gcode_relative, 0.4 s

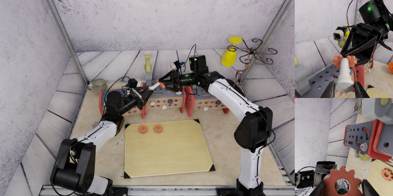R 438 37 297, 13 94 -32, 16 -34 -93, 50. L 391 107 296, 62 -78 6, -78 -62 4, 26. Camera -125 94 848, 65 2 -76, 1 -100 -2

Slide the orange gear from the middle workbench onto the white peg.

T1 G91 G1 X0.1 Y-0.4 Z-1.0 A-0.2 B0.2 C-0.1 S36.9
T2 G91 G1 X6.4 Y-6.9 Z1.4 A-0.3 B-0.3 C0.1 S9.6
